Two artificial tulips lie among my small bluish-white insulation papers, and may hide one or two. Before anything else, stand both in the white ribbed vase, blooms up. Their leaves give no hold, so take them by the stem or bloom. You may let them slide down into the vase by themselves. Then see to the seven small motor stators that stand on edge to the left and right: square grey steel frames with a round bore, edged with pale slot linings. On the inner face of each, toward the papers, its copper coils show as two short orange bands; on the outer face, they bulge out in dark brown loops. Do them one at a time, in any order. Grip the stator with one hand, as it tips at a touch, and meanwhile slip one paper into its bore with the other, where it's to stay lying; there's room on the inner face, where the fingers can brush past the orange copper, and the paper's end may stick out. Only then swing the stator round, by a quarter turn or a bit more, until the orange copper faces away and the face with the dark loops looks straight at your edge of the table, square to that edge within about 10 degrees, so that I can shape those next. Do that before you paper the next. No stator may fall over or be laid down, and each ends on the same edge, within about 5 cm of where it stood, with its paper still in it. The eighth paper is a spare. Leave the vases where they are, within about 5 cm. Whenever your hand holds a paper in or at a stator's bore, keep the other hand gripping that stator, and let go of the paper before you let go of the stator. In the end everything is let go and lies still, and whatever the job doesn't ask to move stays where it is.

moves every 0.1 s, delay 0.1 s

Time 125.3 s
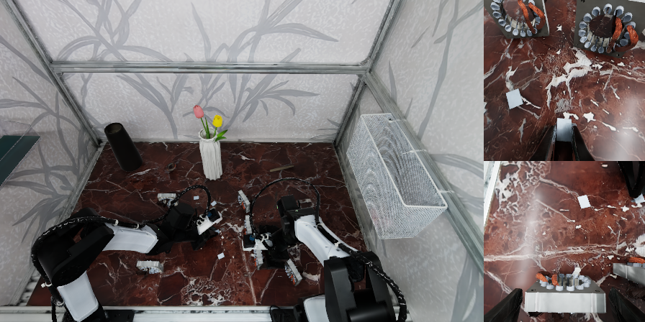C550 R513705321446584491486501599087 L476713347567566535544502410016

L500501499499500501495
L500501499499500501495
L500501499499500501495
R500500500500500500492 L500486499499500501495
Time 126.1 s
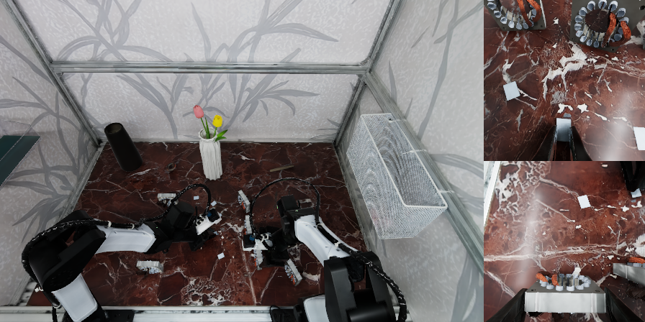C550 R513705321446584491486502599067 L474711344564570531544499410014

R500500500500500500484 L520462489522515492500
R500500500500500500492 L521467485526518491500
R500500500500500500492 L522471484528520490500
R500500500500500500492 L524469486530520488500
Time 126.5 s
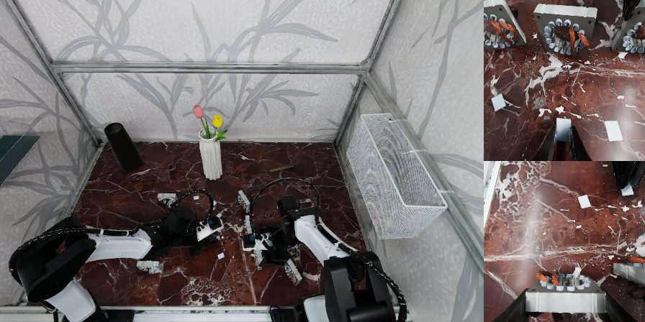C550 R513705321446584491486502599067 L477709337569567529532508406014

R500492500 L527464489531521486500
R500484500 L527463488532521486500
R500484500 L527463488531521486500
R499484500 L526466485531521486500
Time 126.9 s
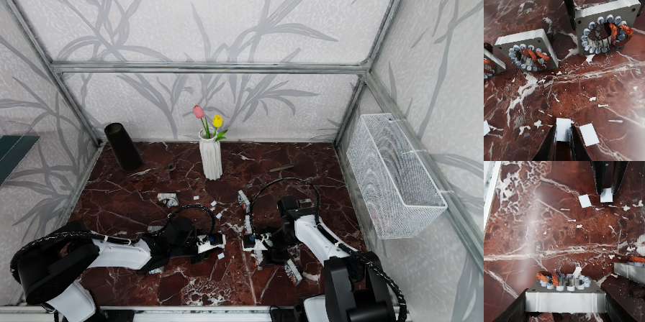C550 R514705321447584490486503599067 L482707330577558526514525404014

R497486502 L525469484530521486500
R496486505503500503490 L524471483530521487500
R495486506503500503490 L528473483530521487500
R495486506503500503490 L531473485529519486500
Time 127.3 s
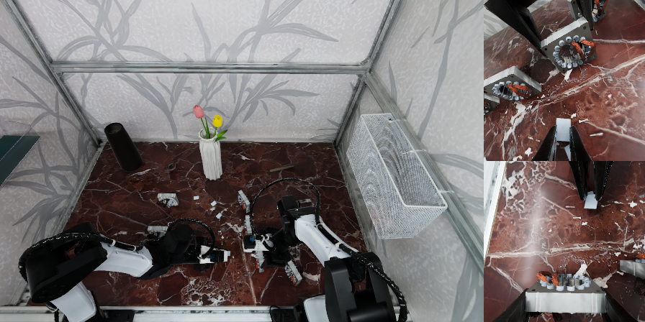C550 R515704320449585488486505599067 L487706323585549519496543410014

R495487506503500503490 L527475490524515487500
R496491503502500503490 L525475499518510488500
R497496500 L525473506515506488500
R497498499 L526473509513504488500
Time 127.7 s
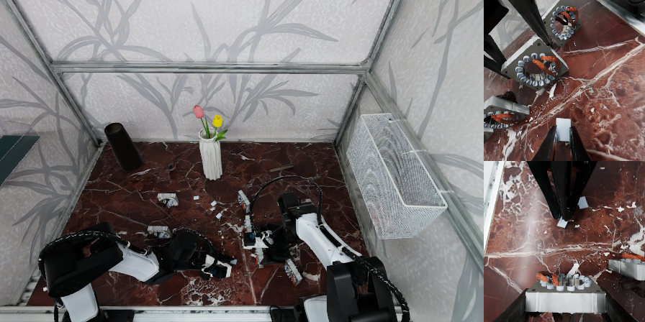C550 R514701322448585491486501599067 L493708319589544513485554417014

R497499499 L525474508511503488500
R497499500 L521475508510502489500
L520475509509501489500
L519475509509501490500
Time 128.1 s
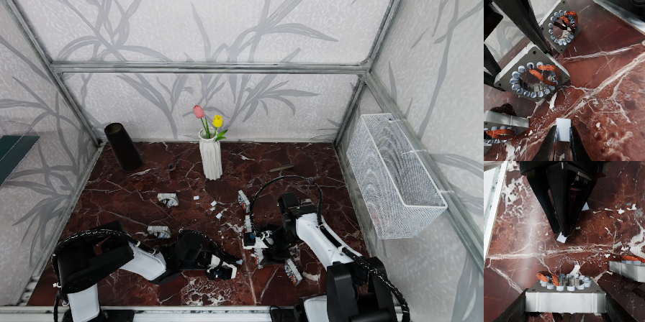C550 R514701321447584491486502599067 L497709318590542511484556419014

L519475509509500490500
L518475509509500490500
L515476510509500490500
L512475510509499490500
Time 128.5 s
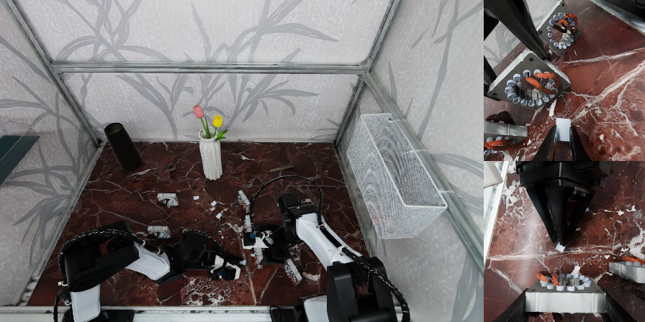C550 R513701321446584491486502599067 L499709318590542511483557419014

L510474510509499490500
L510473510508499490500
L510473509508500490500
L510474509508500491500
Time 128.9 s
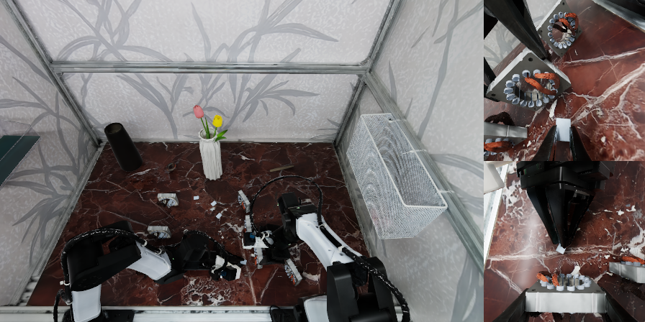C550 R513701321446584491486502599067 L500709319590541511484557420014

L509475508508500491500
L507479507506499493500
L504485505504499495500
L503489503503499497500
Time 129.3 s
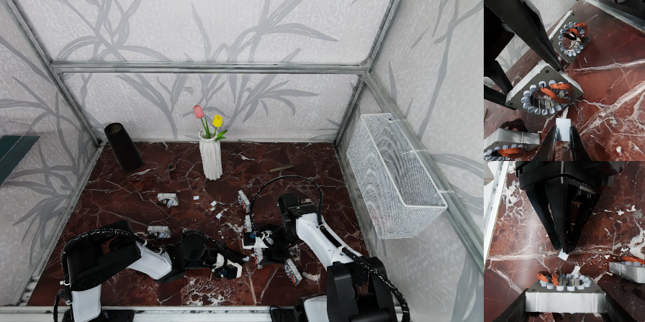C550 R513701321446584491486502599067 L502705320593535513487562423014

L502492502
L501494501
L500496500
L500496499
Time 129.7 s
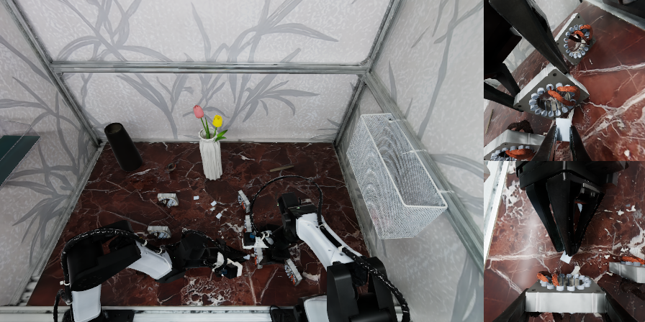C550 R513701321446584491486502599067 L502704321593534514489563424014

L500497499
L500498499
hold
L500502499
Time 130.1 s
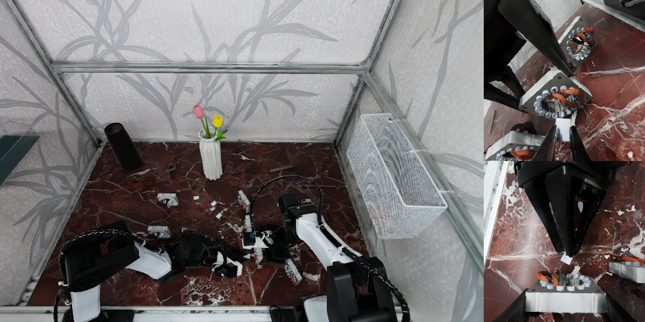C550 R513701321446584491486502599067 L502703321593533515489564424014

L499502499
L499502499
L499502499
L500502499
L500502499
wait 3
L504504500
L508506499500501500500
L512506500
L513509502
L508511502
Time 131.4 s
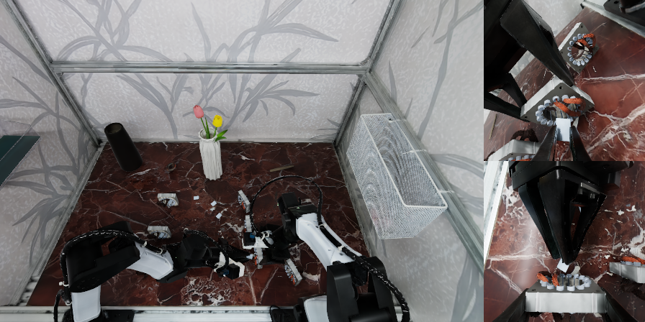C550 R513701321446584491486502599067 L505701320594531514489565425014

L503512502
L501511501
L501511501
L500511501
L501511501
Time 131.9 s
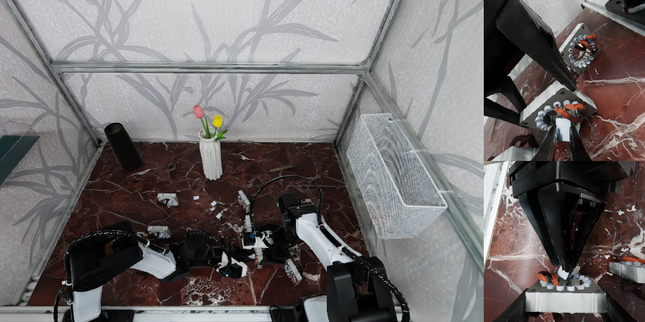C550 R513701321446584491486502599067 L506702321594531514489565425014

L505509501
L508505502
L510500502
L506501501
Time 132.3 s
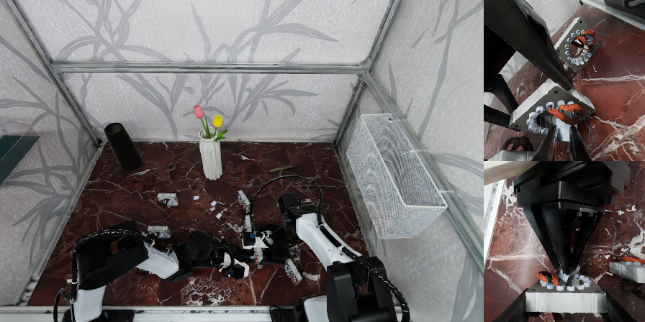C550 R513701321446584491486502599067 L508703321594532514489565425014

L505503501
L505505500
L507505501
L507505500
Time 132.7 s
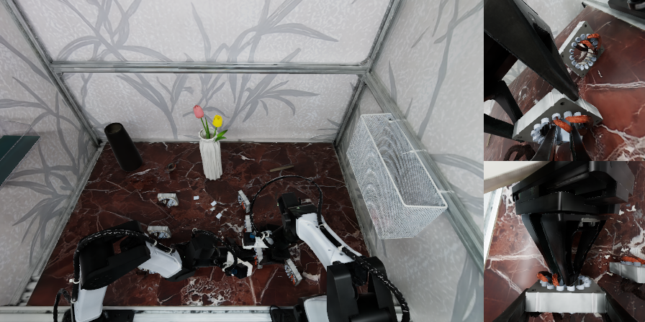C550 R513701321446584491486502599067 L510703321594531514489566425014

L504506500497499501500
L501506500497499501500
L500504500
L500502500
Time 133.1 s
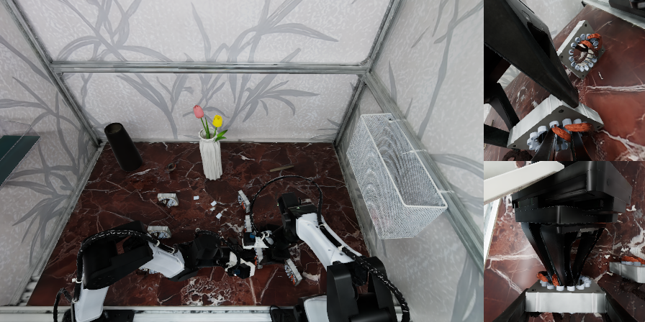C550 R513701321446584491486502599067 L512704321594532514489565425014

L500502500
L500502500
L500502500
L500502500
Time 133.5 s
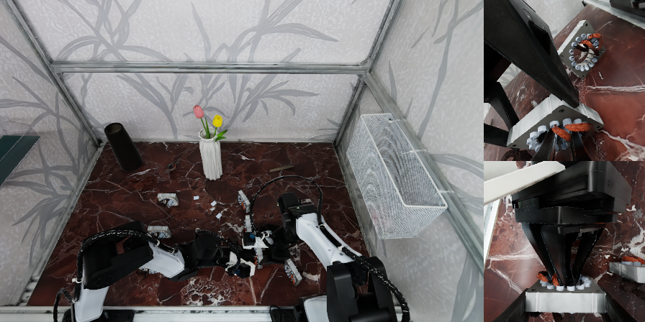C550 R513701321446584491486502599067 L512704322594532514489565424014

hold
hold
hold
L500501500500501501514
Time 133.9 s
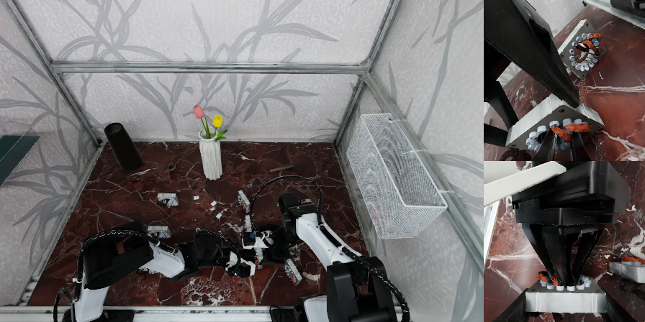C550 R513701321446584491486502599067 L512704322594532514490564424014

L500501500500501501506
hold
hold
L492501498
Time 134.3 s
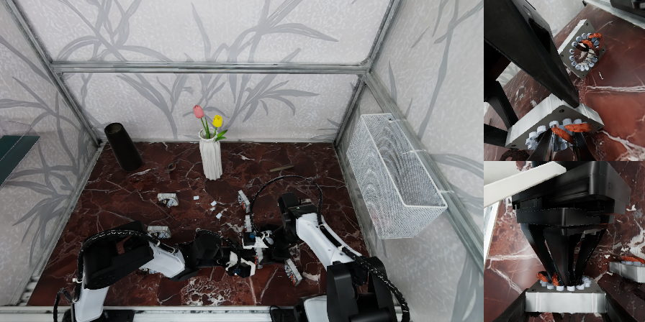C550 R514701321446584491486502599067 L512704322594532514490564424019

L485500497
L484500496
L481499494
L481497494
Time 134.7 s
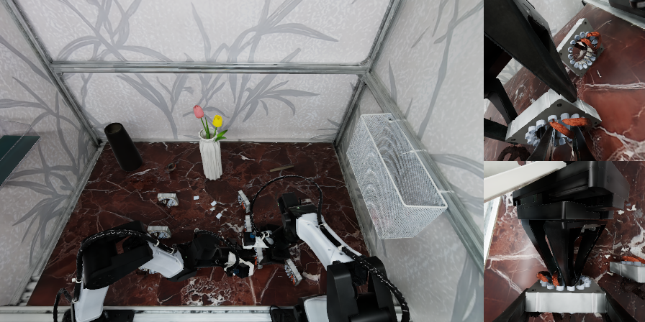C550 R514701321446584490486502599067 L510705321593533514489563423019

L484490495
L486484497503501497500
L487484498503501497500
L487486498503501497500
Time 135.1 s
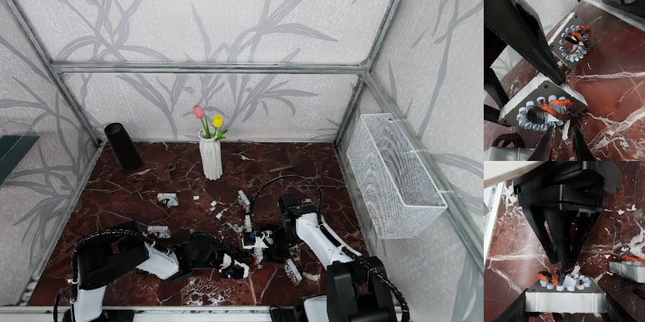C550 R513701321446584491486502599067 L506706320593535513487562422019

L487486498503501497500
L490486498503501497500
L493485499503501497500
L495486499503501497500
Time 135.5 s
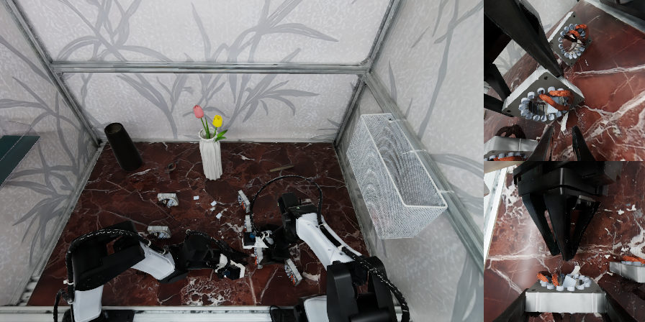C550 R513701321446584491486502599067 L504706320593536513487561422019

L495487499503501497500
L495489499503501497500
L495489499503501497500
L497489500503500497500
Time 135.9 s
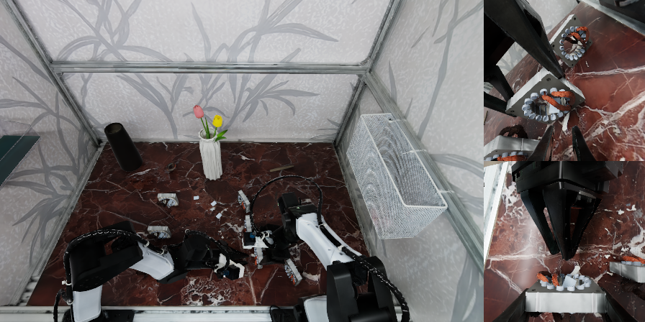C550 R513701321446584491486502599067 L503705319593535513487562422019

L499491501502500497500
L500494501
L500497500
hold
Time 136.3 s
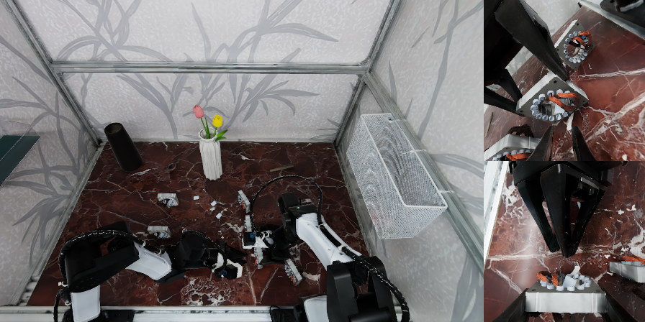C550 R513701321446584491486502599067 L503703320594533513488563423019

hold
hold
hold
hold
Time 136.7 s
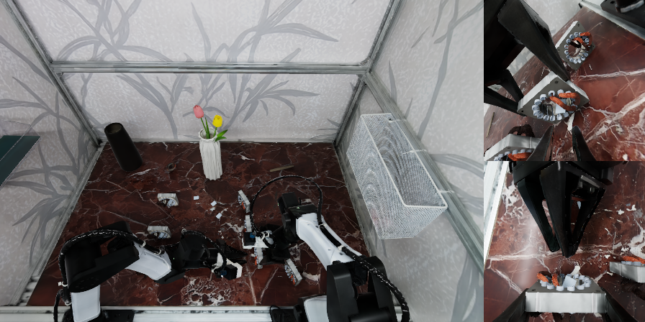C550 R513701321446584491486502599067 L502702320594532513489564424019

L486496500499499501506
L471492500498497501506
L461489500497496501500
R501500500500508500490 L468495510493491501500
R500500500500516500490 L476505517487487502500
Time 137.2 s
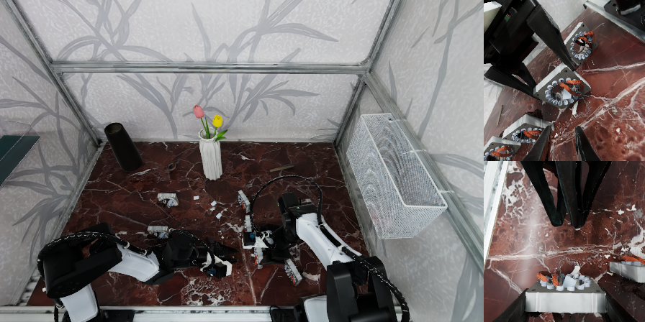C550 R513701321446584491487502599067 L493696321594530518494564424024

R500500500500523500490 L483515524482483503500
R501500502499527499490 L484519528479479504500
R500501505499529499490 L486518530479477503500
R501502507499530499490 L487516532479476503500
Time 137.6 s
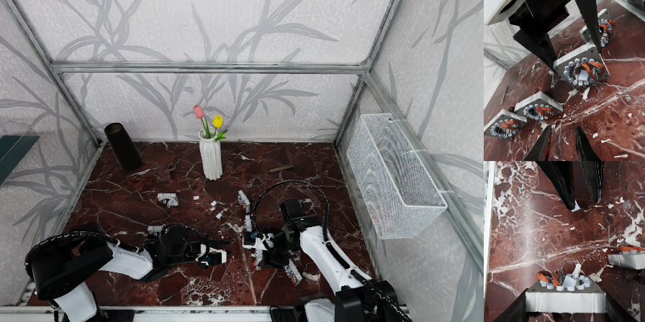C550 R513700320445583503509502600067 L488699328590534528506553415024

R501502508500531499490 L488513535479475502500
R501502510500532499490 L489511538480475502500
R501501513501532499490 L488511538480475501500
R501500515502533499490 L487512537480475502500
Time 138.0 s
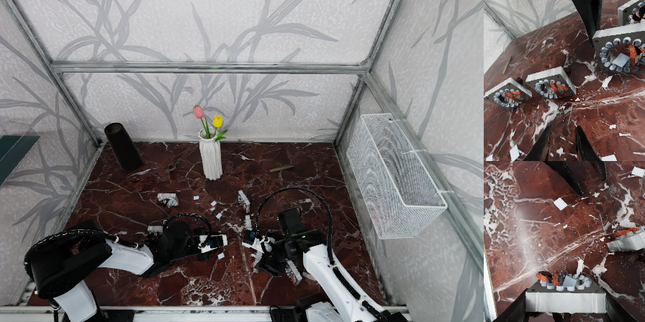C550 R513701318448584514532504595067 L486700336583540539523540411024

R502498517503533499490 L487514535479474502500
R502497518504534500490 L487515534479474502500
R502496519505535500490 L486517534479474502500
R502495520506535500490 L484519534478474503500
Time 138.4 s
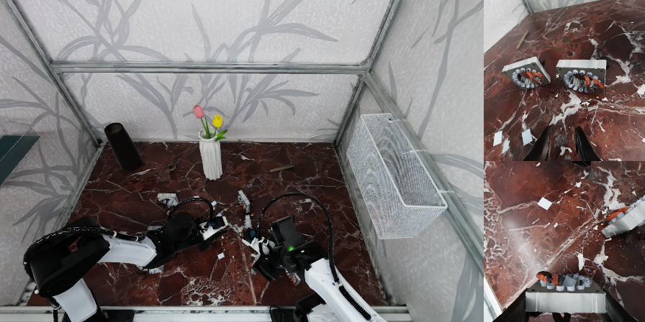C550 R512702316455586524555506583067 L484700346574546549542525413024

R502494521507536500490 L483522534478475504500
R502492523508537501490 L483525532477475504500
R502491524509536501490 L482528529477476505500
R502490525510534502490 L483528524479477505500
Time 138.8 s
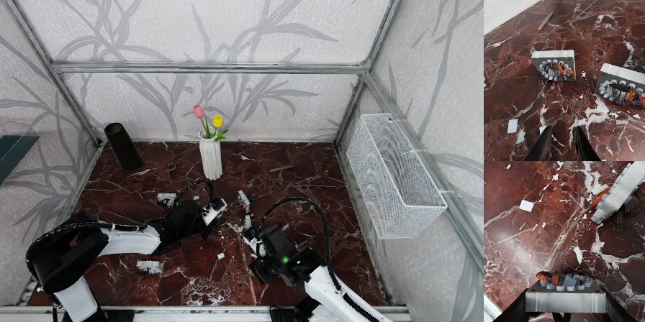C550 R512703315466588532575505566067 L481700356563554556561511421024

R501489525510530502490 L484526519482481505500
R501489525510531502490 L487524511486486505500
R500488524511533502490 L490522506490491505500
R498485524512534502490 L492519503493494505500
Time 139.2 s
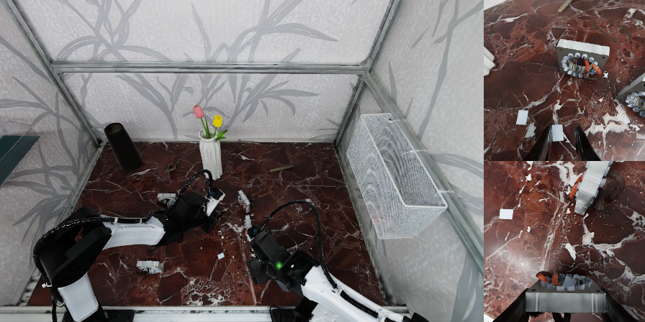C550 R513705315478590539590503544067 L479703362554562557572502431024

R498481525512536503490 L494517502494496504500
R499481524512537503490 L495514503495496504500
R500481523512537503490 L496513504496496504500
R500481522513529502490 L496512503497497504500
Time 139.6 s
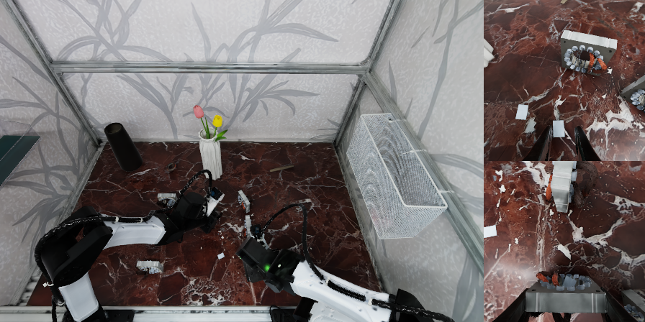C550 R512704316492590543598501518067 L478705362551565557574501432024

R501482522513521502490 L497508502498498503500
R501483522513513502490 L498504501
R501483521513509501490
R499484520513507500490
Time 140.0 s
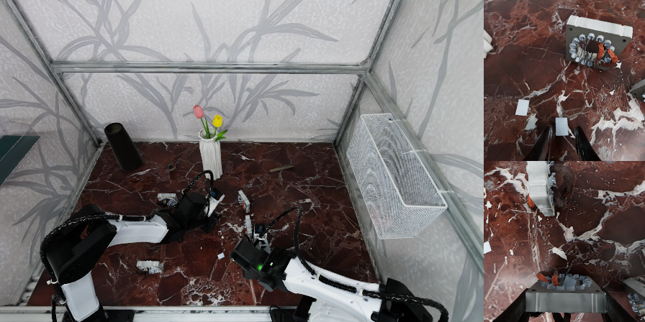C550 R512704316496590544600502505067 L477707362548567556575502434024

R499484520513506500490
R499485519512505500490
R500488516510503499490
R500492512508502499490
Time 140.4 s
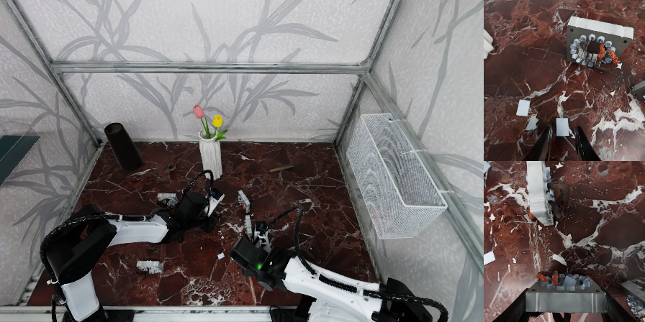C550 R512702319497587549600502501067 L477707362548567556575502434024

R501495508505501499490
R501501505503501499490
R501506502
R501509501
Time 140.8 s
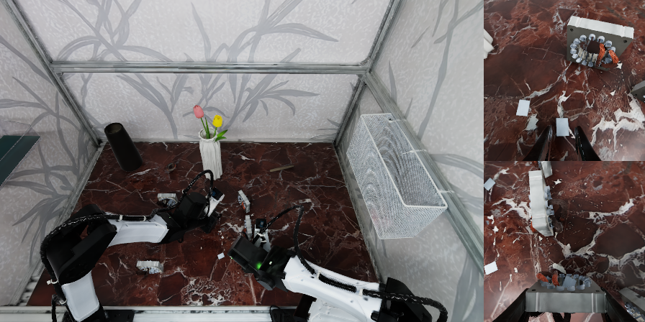C550 R512700322499584554600502500067 L477707362548567556575502434024

R502512499
R503515498
R505517496
R506517495498499498490
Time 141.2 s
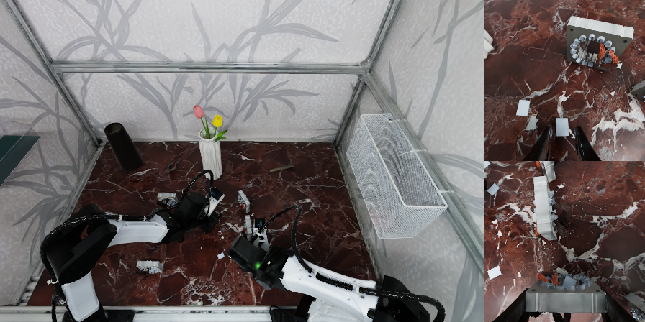C550 R511701323498583555600503500067 L477707362548567556575502434024

R506515496
R506513496
R506511496
R506511495498499498490
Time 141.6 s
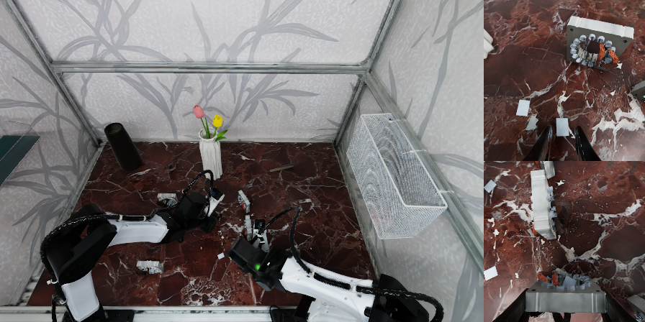C550 R510703323497583555600503500067 L477707362548567556575502434024

R506511495498499497490
R507511495498499497490
R507511495498499497490
R506509495498499497490
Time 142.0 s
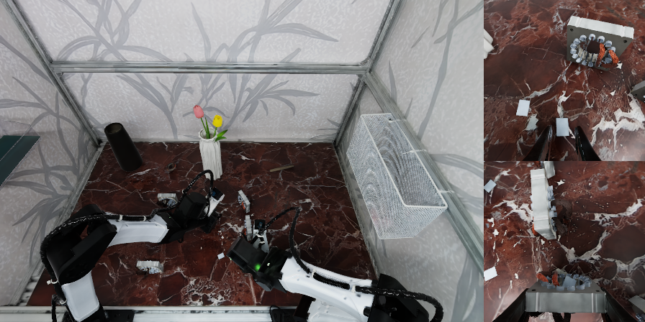C550 R511704323498583555600503500067 L477707362548567556575502434024

R504505497
R501502498
R501502498
R501502498
R501502499
R501502499
R501502499
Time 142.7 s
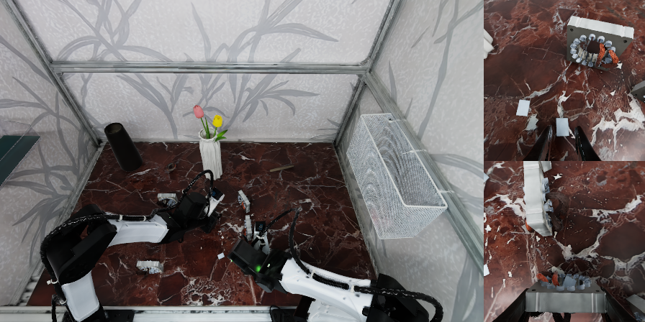C550 R512705322499584555600501500067 L477707362548567556575502434024

R502502499
R501501499
R501502499
R501501499
R501501499499500500521
R501501499499500500521
R501501498499500500515
R501501498
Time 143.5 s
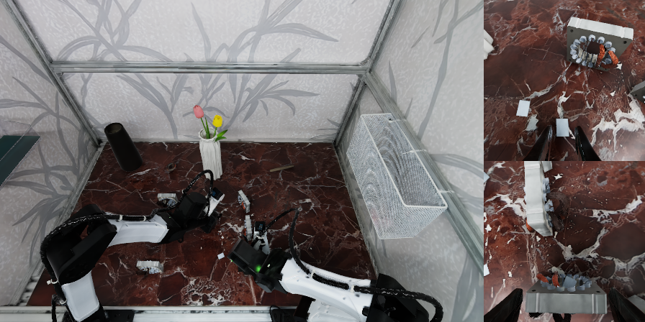C550 R512705322499584555600501501086 L477707363548567556575502434024

R501501498
hold
R501488498
R501475498
R499463500499499500500
R496456503500497501500
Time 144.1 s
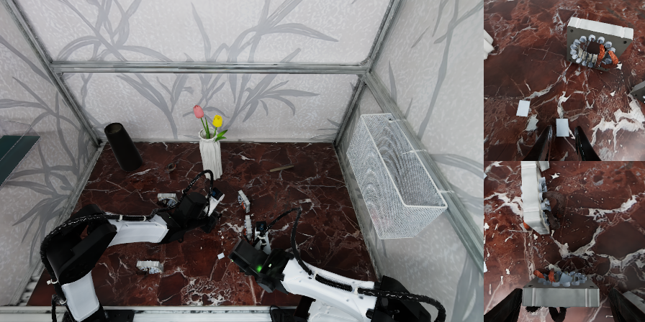C550 R512701322499584555600501501087 L477707363548567556575502434024

R497469505499489500500
R499485506498481498500
R497496508498475498500
R491499509498471499500
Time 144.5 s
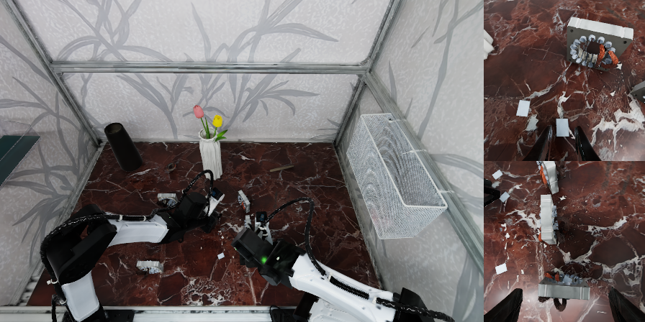C550 R513693325494583555599501510087 L477707363548567556575502434024

R486500510499468500500
R483499510499467501500
R481498511500465503500
R480497511501465503500
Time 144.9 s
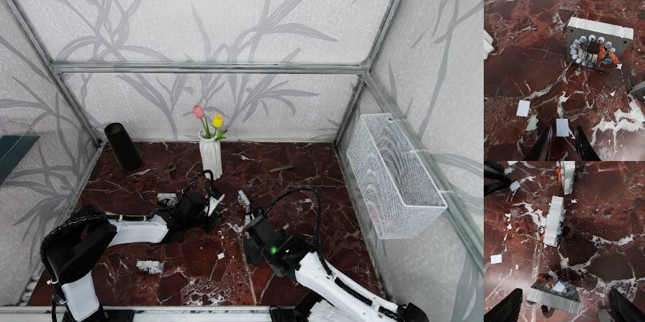C550 R514694328483585550594499534087 L477707363548567556575502434024

R479498511501465504500
R478498511501464504500
R479495512501464504500
R478491514502465505500
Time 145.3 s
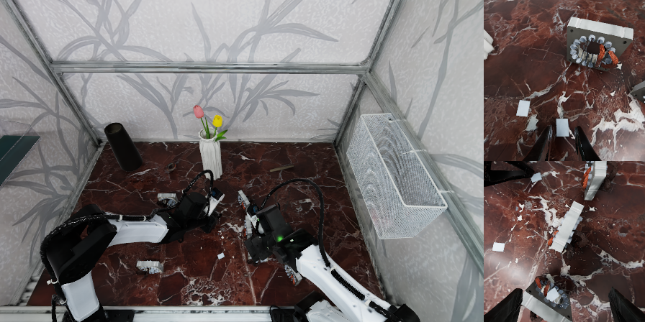C550 R514697331472587540581500558087 L477707363548567556575502434024

R476486516504465507500
R476484517505465508500
R478485516504465507500
R479486515504465507500
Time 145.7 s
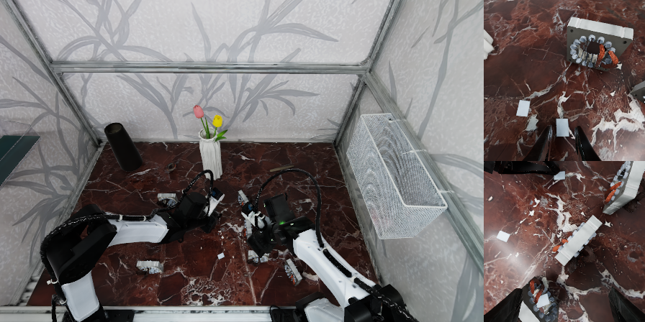C550 R511697336461587529562501579087 L477707363548567556575502434024

R481487513503466507500
R483489510502466506500
R484490508501467506500
R485491507500467506500
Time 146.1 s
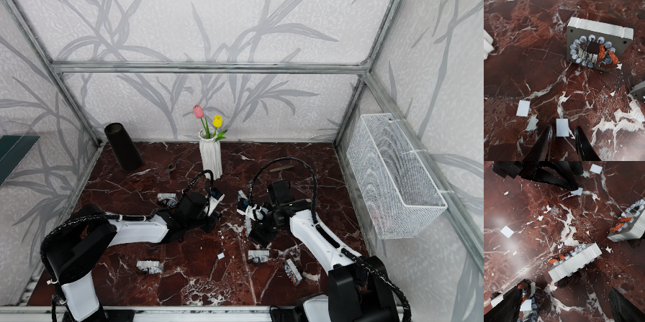C550 R509696342454587518536500593087 L477707363548567556575502434024

R486491505499469506500 L500505499500498500500
R487492502499472506500 L500510498500497499500
R488492499498476506500 L500513498500496500500
R491493495498483506500 L498512497500497500500
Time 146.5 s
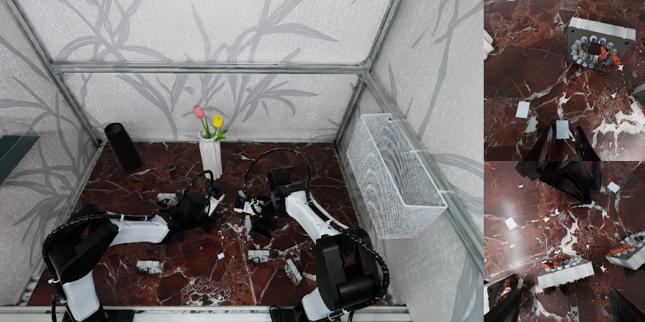C550 R508696346450587506511499599087 L478708363548566557576501435024

R492493496497486506500 L497512496
R492493496496488505500 L497512494
R491493500496488505500 L496516493
R491493500496488505500 L495519492498498502500
